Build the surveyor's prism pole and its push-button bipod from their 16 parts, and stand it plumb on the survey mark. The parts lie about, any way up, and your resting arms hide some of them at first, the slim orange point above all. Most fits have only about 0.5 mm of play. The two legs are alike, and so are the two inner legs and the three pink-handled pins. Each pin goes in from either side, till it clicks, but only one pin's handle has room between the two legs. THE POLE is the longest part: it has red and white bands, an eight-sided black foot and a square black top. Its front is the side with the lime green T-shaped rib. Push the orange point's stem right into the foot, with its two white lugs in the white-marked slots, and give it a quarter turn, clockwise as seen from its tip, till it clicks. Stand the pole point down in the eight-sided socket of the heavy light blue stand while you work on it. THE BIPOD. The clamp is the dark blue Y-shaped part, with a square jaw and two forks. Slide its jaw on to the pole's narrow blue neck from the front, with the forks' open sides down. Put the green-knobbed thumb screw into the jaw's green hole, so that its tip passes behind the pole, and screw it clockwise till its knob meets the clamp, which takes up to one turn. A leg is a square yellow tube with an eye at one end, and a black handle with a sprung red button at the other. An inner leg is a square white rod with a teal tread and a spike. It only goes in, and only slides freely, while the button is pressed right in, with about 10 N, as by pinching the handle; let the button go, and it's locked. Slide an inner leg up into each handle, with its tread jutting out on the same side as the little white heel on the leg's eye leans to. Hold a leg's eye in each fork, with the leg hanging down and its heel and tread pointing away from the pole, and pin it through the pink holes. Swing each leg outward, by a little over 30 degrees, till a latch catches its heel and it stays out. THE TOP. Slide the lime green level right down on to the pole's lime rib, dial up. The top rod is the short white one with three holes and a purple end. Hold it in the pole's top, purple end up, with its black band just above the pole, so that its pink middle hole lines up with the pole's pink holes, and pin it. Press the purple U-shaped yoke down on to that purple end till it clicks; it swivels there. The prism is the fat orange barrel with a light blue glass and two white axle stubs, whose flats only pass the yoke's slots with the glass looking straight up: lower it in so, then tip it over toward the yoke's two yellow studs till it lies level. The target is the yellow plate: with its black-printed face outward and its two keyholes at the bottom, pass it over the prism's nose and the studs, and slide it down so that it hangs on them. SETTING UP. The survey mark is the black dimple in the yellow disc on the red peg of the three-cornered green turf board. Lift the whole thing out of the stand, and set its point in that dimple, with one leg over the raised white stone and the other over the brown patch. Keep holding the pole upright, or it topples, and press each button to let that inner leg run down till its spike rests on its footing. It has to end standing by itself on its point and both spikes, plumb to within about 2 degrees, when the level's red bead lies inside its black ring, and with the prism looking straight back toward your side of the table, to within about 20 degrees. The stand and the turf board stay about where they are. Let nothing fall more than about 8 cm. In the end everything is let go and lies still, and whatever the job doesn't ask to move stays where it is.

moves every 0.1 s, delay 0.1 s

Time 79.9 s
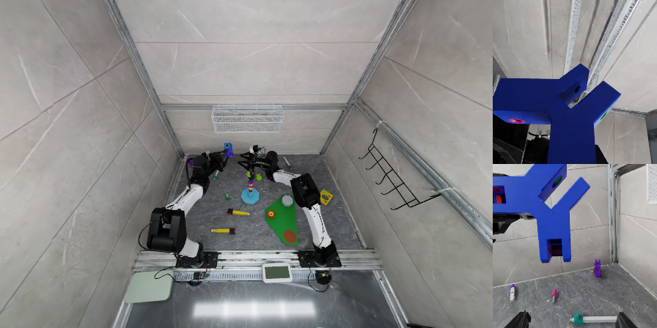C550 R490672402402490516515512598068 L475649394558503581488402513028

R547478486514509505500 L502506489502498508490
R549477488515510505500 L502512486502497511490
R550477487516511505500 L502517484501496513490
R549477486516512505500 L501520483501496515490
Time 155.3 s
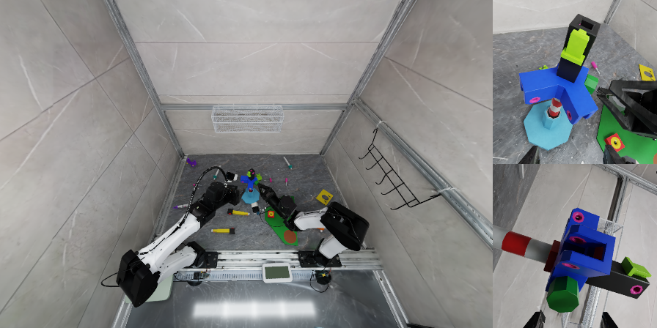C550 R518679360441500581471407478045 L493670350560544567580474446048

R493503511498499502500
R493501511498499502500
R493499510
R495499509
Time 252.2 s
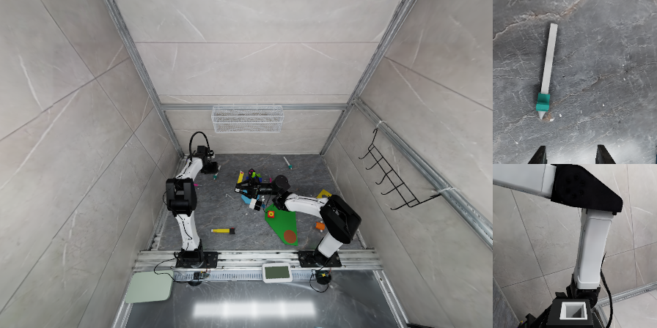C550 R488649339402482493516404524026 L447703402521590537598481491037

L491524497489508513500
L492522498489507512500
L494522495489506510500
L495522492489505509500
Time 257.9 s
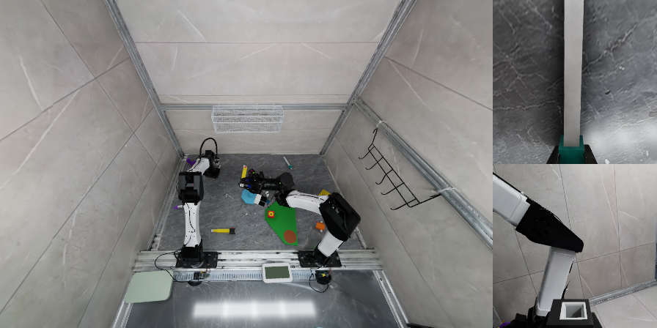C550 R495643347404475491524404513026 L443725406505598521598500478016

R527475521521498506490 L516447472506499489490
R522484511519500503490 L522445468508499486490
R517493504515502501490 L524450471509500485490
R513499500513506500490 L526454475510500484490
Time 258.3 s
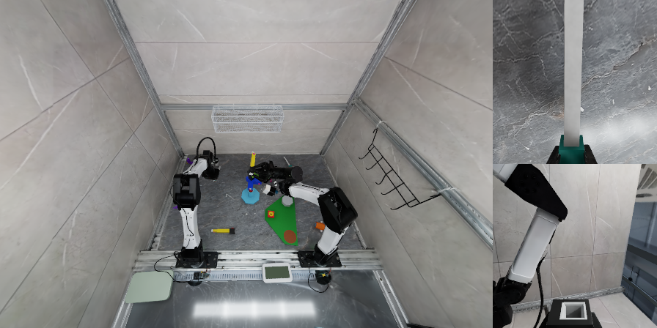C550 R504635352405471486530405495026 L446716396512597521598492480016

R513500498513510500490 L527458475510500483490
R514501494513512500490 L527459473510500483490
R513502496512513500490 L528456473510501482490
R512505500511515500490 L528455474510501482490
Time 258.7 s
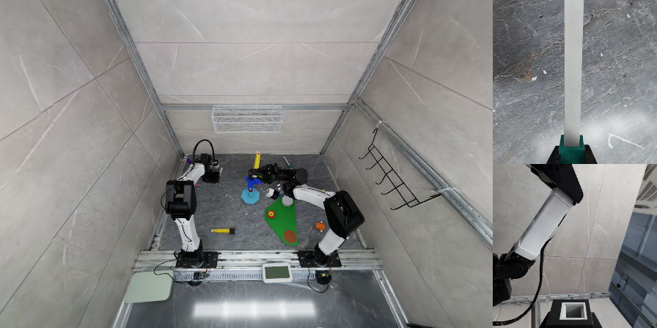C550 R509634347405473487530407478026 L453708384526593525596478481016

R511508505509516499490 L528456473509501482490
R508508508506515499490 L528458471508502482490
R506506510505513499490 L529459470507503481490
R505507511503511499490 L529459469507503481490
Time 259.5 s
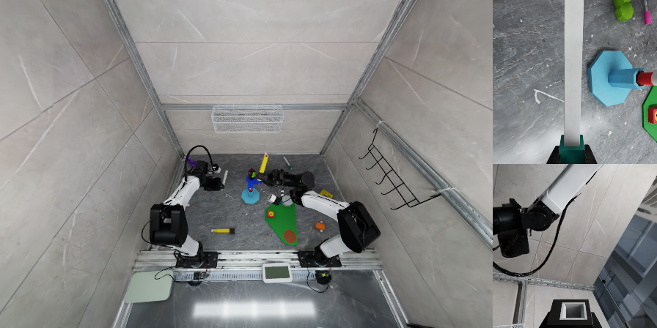C550 R512635345403474496525411462026 L466693365550581529586454479016

R501505510498505499490 L528462463503505481490
R501504510498505500490 L528463461502506481490
R501503508498504500490 L528464459500506481490
R500502505 L528465459499507481490
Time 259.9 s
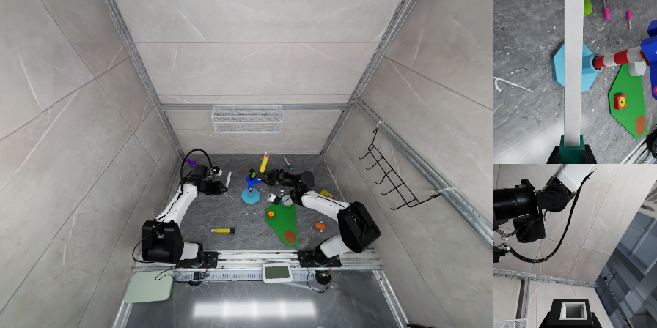C550 R512636347403475500523410463026 L473684354564571529577441475016

R500501503 L528466458498507481490
L527466457498508481490
L526466456498508481490
L526465456497508482490
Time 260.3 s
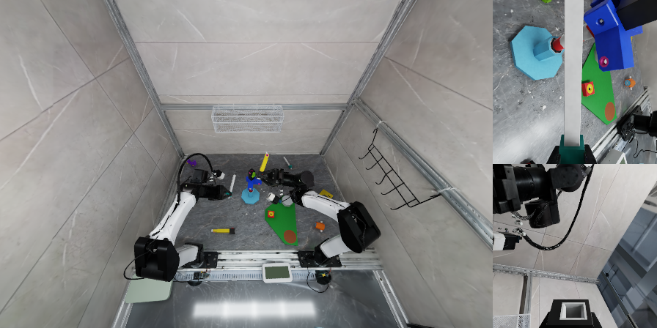C550 R512637348403475502523410463026 L481677343575562524566431472016

L526466456497509482490
L525466456496509482490
L524467456496509483490
L524465458497510483490
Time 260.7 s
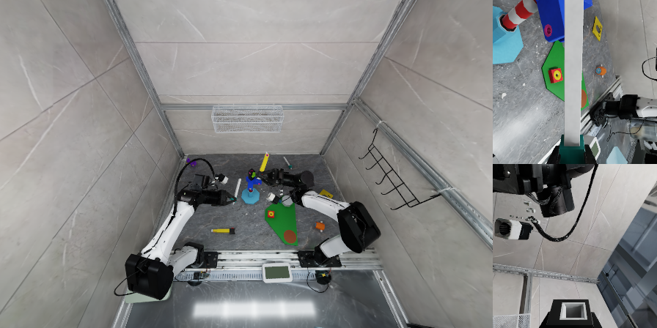C550 R512637348403475502523410463026 L488669331584552517555421471016

L525462460498510483490
L524462465499510483490
L523462473501509484490
L520464480503508485490
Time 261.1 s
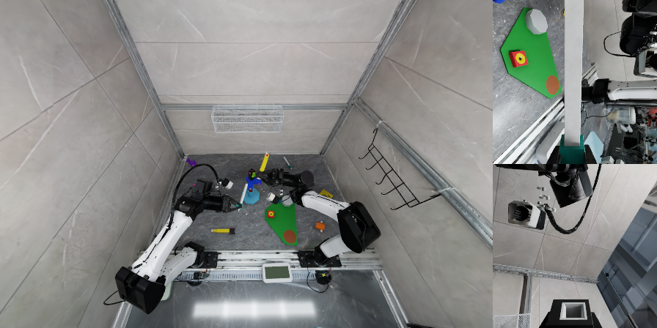C550 R512637348403475502523410463026 L494663321590543508544415470016

L517466486504507487490
L514469488505506488490
L511471489505505489490
L508473491506505490490
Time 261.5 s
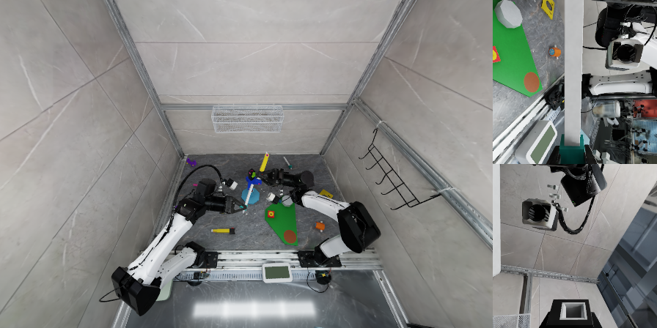C550 R512637348403475502523410463026 L500657317593536503535411470016

L507475491506505491490
L506476492506505492490
L506476491507505492490
L506475492507505492490
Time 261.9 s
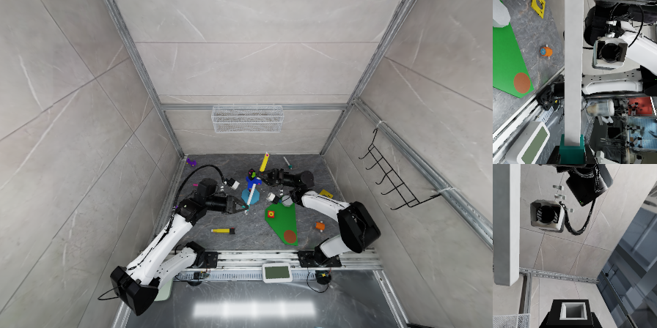C550 R512637348403475502523410463026 L502655316594533502532410470016

L506474492508505491490
L505475493508504492490
L503477494508504492490
L502479494507503493490
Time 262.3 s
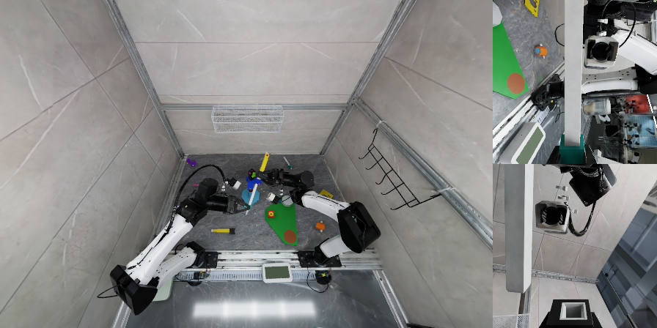C550 R512637347403475502523410463026 L503653315595531500530410469016

L501480495507503494490
L500481494507503494490
L500482495507503494490
L500483495507503494490
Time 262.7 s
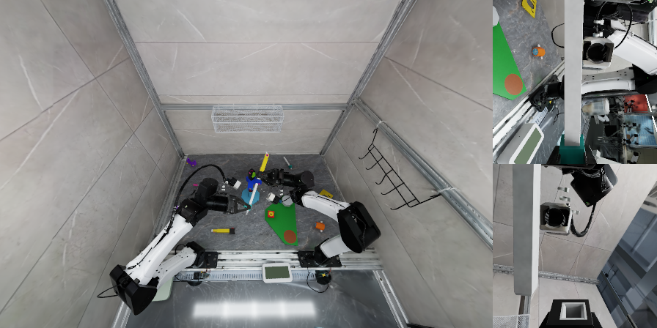C550 R512637347403475502523410463026 L503652315595530500528410468016

L500487496505503496490
L500492498503502498490
L500496500
L500498501
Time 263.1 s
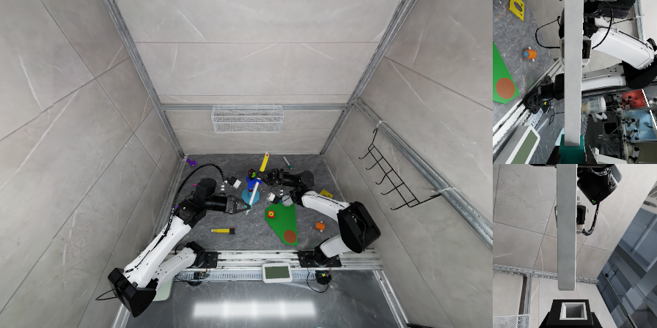C550 R512637347403475501523410463027 L503648314597526499523410463016

hold
L500501502
L500502502
L500502501
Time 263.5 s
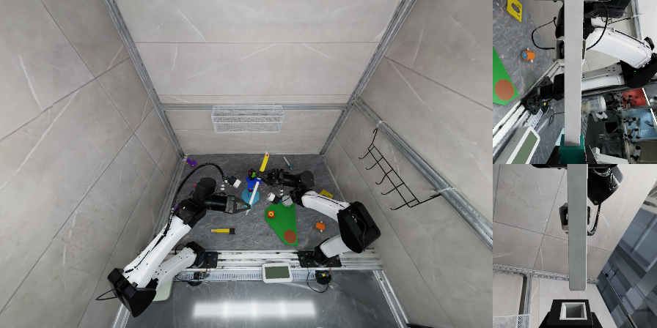C550 R512637347403475501523410463027 L503647314597525499523410462016

L500502501
hold
L499502501
hold
L501500503
L502499504
L503498506
L502498507499499501490
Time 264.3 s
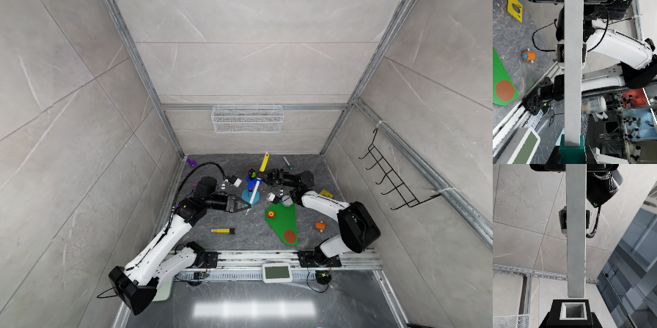C550 R512637347403475501523410463027 L504647315597526499523410462016

L502498507
L502499505
L501500504
L500501503
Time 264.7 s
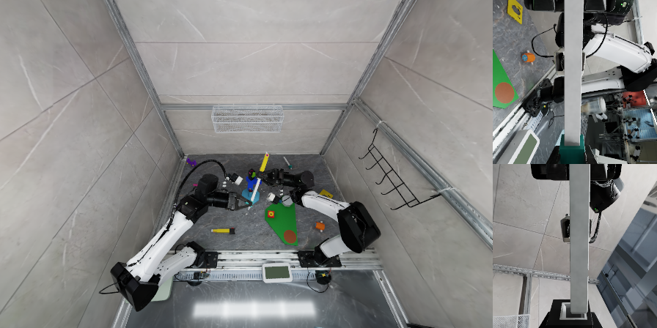C550 R512637347403475501523410463027 L505646317597526498524410463016

L500501502
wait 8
L499502501
L498502501
L498503501
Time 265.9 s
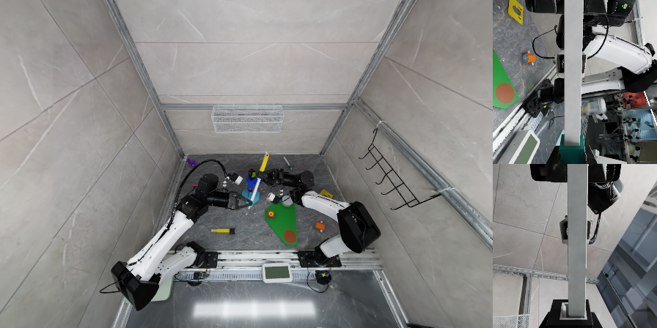C550 R512637347403475501523410463027 L505646317597526499524410463016

L499503500
L499502499
L500502499
L500502499
L500502499
L500502499
L500502499
L500502499
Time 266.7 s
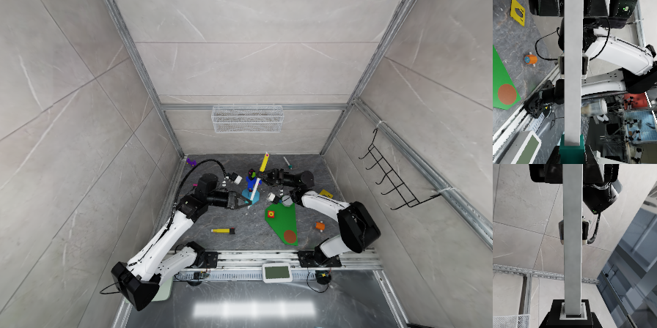C550 R512637347403475501523410463027 L504647318596526499524411462016

L500502499
hold
L500502499
L500502499
L500502499
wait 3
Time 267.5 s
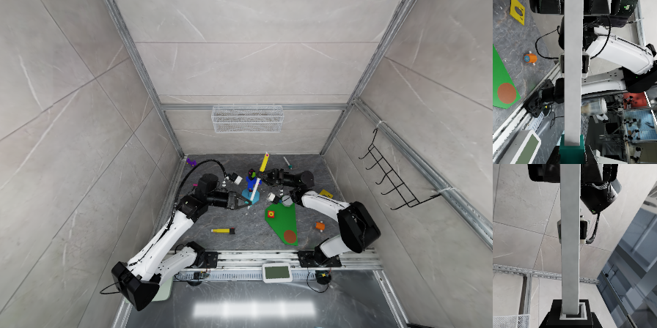C550 R512637347403475501523410463027 L504647318596526499524410463016

hold
L500499501
L501499502
L501498502
L501497503
L501496503
L501495503
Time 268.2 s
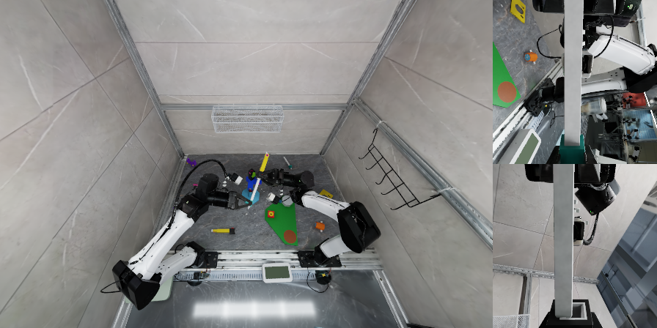C550 R513637347403475502523410463027 L505648318596527498524410464016

L502493504
L502493505
L502492505
L502491505503498499490
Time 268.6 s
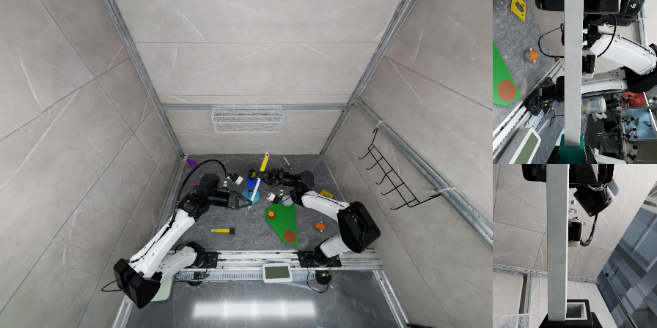C550 R513637348403475502523410463027 L505649318596527497525410465016

L502490505503498499490
L502489506503498499490
L502489506503498499490
L502489506503498499490
L501489505503498499490
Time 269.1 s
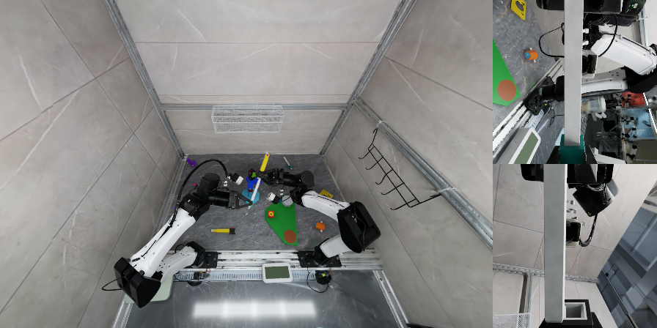C550 R513637348403475502523410463027 L505649318596527497525409465016

L501489505503498499490
L501490505504498499490
L501491504504498499490
R500500500500500500490 L500500500500500500490
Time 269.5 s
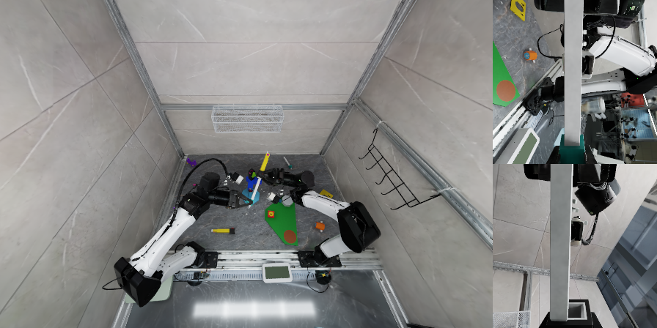C550 R513636349403474504523410463027 L505647319596527497525409466016

R500500500 L500500500
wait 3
L500499500
L500498500501500500490
L499497500502500499490
L499497501503500499490
